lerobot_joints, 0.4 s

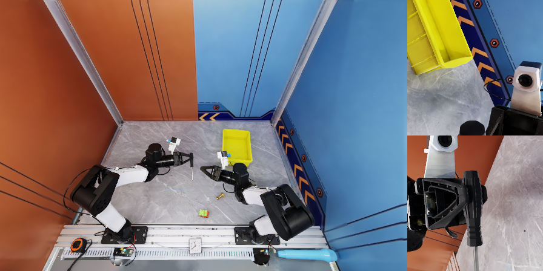R joints 23 81 17 56 -43 56, 261 -65 162, 39 92 -9, 41 -26 -87, 47. L joints -26 96 42 41 47 -53, 324 9 173, 28 -94 -17, -40 -28 87, 19. Camera -132 -68 881, 65 1 -76, 1 -100 -1
{"right_j1.pos": 23.5, "right_j2.pos": 81.4, "right_j3.pos": 17.2, "right_j4.pos": 56.4, "right_j5.pos": -42.8, "right_j6.pos": 56.3, "right_grip.pos": 50, "left_j1.pos": -26.1, "left_j2.pos": 95.9, "left_j3.pos": 41.8, "left_j4.pos": 40.7, "left_j5.pos": 46.9, "left_j6.pos": -53.0, "left_grip.pos": 20}

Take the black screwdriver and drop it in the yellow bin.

{"right_j1.pos": 23.8, "right_j2.pos": 81.1, "right_j3.pos": 17.2, "right_j4.pos": 57.3, "right_j5.pos": -43.5, "right_j6.pos": 56.3, "right_grip.pos": 48, "left_j1.pos": -26.2, "left_j2.pos": 95.7, "left_j3.pos": 41.9, "left_j4.pos": 43.0, "left_j5.pos": 47.5, "left_j6.pos": -53.4, "left_grip.pos": 0}
